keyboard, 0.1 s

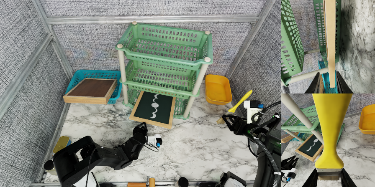R 381 613 370, -39 42 82, 88 45 18, 37. L 8 781 420, 27 29 92, -10 96 -27, 26. Camera 893, -1 77 64, 100 1 0

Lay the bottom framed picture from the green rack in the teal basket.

R> x37 L> d4 f2 s1 x1
